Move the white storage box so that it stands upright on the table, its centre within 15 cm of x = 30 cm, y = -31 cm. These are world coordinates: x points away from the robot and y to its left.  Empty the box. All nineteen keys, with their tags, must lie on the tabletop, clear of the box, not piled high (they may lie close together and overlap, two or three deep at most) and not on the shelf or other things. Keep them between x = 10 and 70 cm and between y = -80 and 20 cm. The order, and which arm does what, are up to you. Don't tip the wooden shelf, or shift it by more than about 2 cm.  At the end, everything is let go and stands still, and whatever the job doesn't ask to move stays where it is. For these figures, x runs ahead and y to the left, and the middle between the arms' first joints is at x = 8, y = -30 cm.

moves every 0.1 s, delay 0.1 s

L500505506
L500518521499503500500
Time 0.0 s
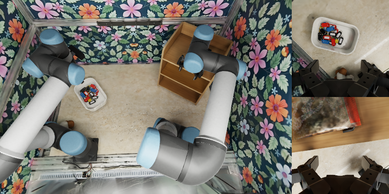C563 R566693384500600500576500435085 L413694379499600500578501437085

L497540541498506499500
L491567562497510498500
L481594576496513497500
L482581561496511498500
L472597561496512497500
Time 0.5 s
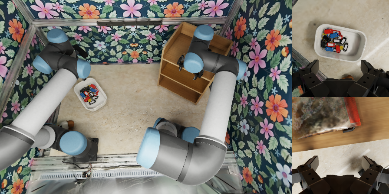C563 R566693384500600500576500435085 L410712397501600497571498430085

L463608555496513496500
L469588541497510497500
L463595535497511496500
L463589525497510497500
L468576518497508497500
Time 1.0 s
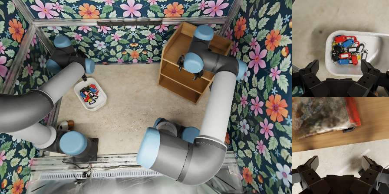C563 R566693384500600500576500435085 L401737409504600495563494423085

L476555510498506498500
L485535504499503499500
L492520500
L496511499
L498506498
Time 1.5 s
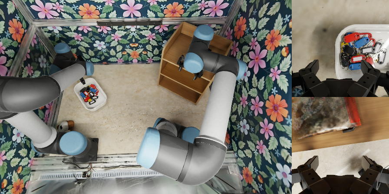C563 R566693384500600500576500435085 L395750412505600494560492420085

L499504498
L499503497
L499502498
hold
hold
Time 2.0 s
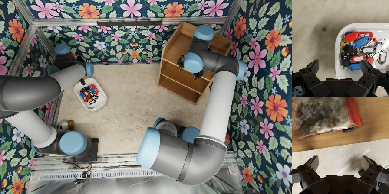C563 R566693384500600500576500435085 L395751412505600493560492420085

hold
hold
L501505501500500499460
L500511501499500499460
L500514501499500499460
L500518501
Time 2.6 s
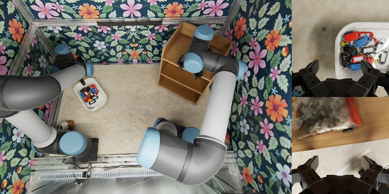C563 R566693384500600500576500435085 L395753412505600493560491420068

L500521501500500500460
L500520501500500500475
L500521501500500500489
L500522501500500500490
L500520501
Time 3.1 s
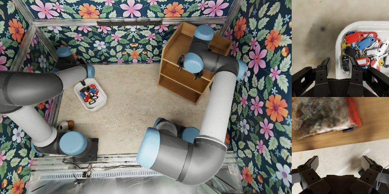C563 R566693384500600500576500435085 L395759412506600492560491420035

L500515500500500500465
L500510500500500500465
L500505500500500500465
L500502500
L500501500500500500475
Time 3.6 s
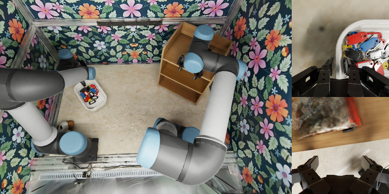C563 R566693384500600500576500435085 L395762412506600492560490420010

L500500500500500500490
L500500501500500500494
L500500501500500500495
L500500501500500500495
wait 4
L500489500
L500478500
L509468497504498503495
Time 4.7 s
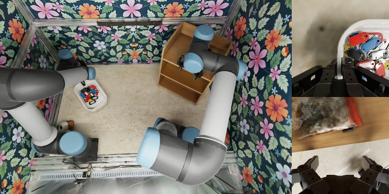C563 R566693384500600500576500435085 L395762412506600492560490420006

L519462494507496505495
L528458492511495508495
L534458489512494509495
L537458487514493510495
L538458486514493510495
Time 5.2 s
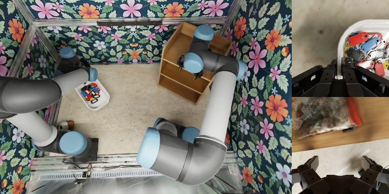C563 R566693384500600500576500435085 L401751410499600500563501423006

L529468490511494508495
L520477493508496505495
L511486496505498503495
L506492498503499502495
L503495499
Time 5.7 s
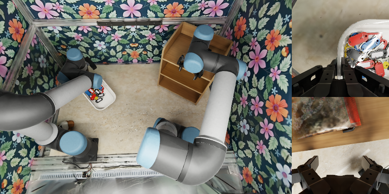C563 R566693384500600500576500435085 L408743407492599509567512426006

L502497500
L501498500
hold
hold
hold
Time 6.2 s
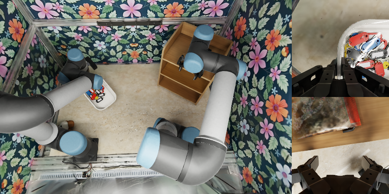C563 R566693384500600500576500435085 L409742407491599510567514427006

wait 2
L509491496503497503495
L519481493507495507495
L529469489512491511495
L537461486516489515495
L541456484518487518495
L543453483519486520495
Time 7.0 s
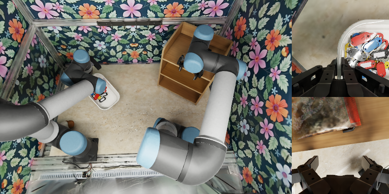C563 R566693384500600500576500435085 L416735405480596518570527434006

L542453484520486522495
L541454484520486523495
L539455486520487524495
L538457487520488524495
L535460488520489525495
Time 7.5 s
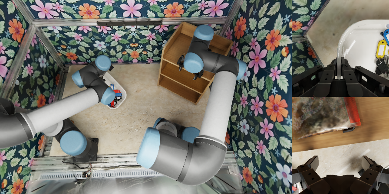C563 R566693384500600500576500435085 L428722400453583530568555452006

L532462489519490525495
L528466491519490526495
L525470492518491527494
L521475494517491528494
L518479495517491528494
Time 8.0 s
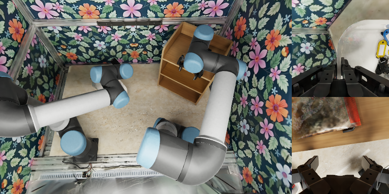C563 R566693384500600500576500435085 L436712396429561536553579471006

L513484497515493528494
L509488499514494527494
L504492501513496524494
L500496503512498522494
L495497505510499519494
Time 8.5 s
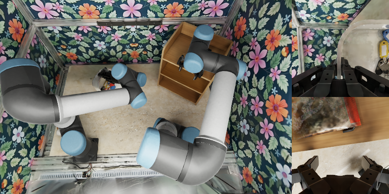C563 R566693384500600500576500435085 L438708396413533537530594486006

L492497506509500517494
L487497508507501515494
L484497509506501513494
L485498509504501510494
L483498509503500508494
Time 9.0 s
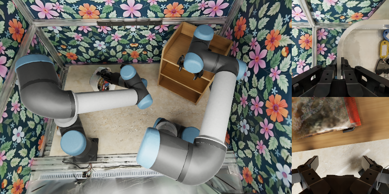C563 R566693384500600500576500435085 L435708398409516539514599494006

L482499509503500506494
L480499510502500506494
L481499509502500505494
L480500510502500505494
L479500510502500505494
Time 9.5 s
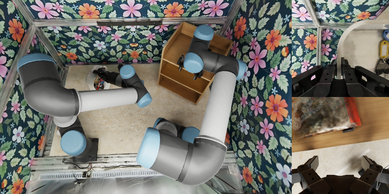C563 R566693384500600500576500435085 L430707400409509540508600496006

L478500510502500505494
L478500510502500505494
L482500508502500504494
L482500508502500504494
L482500509502500504494
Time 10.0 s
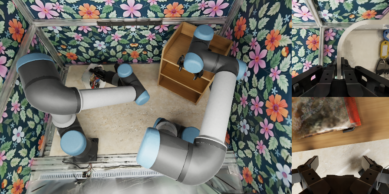C563 R566693384500600500576500435085 L424707403408504540504600498006

L480501509502500505494
L480501509502500505494
L479501510502500505494
L479501510502500505494
L478501510502500505494
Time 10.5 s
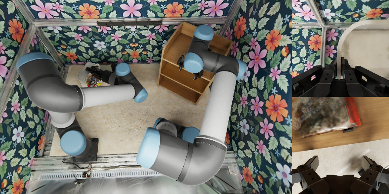C563 R566693384500600500576500435085 L418707405408499540499600501006

L478501510502500505494
L478501510502500505494
L478501510502500505494
L477502510502500505494
L477502510502500505494
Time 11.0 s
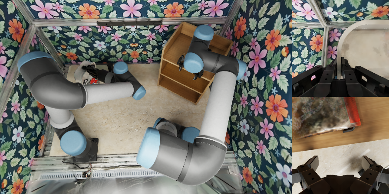C563 R566693384500600500576500435085 L411707408408494540494600503006

L477502510502500506494
L477502511502500506494
L478502511502500506494
L482502509502500505494
L483502509503500506494
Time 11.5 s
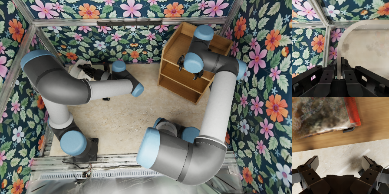C563 R566693384500600500576500435085 L404707411409487539488599505006

L484503509503500507494
L485504508504500509494
L486504508505500510494
L487504507505500512494
L488503507506500513494
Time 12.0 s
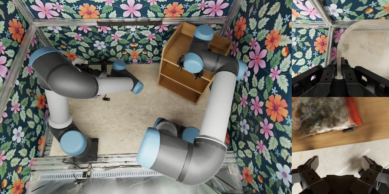C563 R566693384500600500576500435085 L400708413410478539480598509006

L490503505506500514494
L493502504507500515494
L507492498503500507494
L520483492500500499494
L529476487495500489494
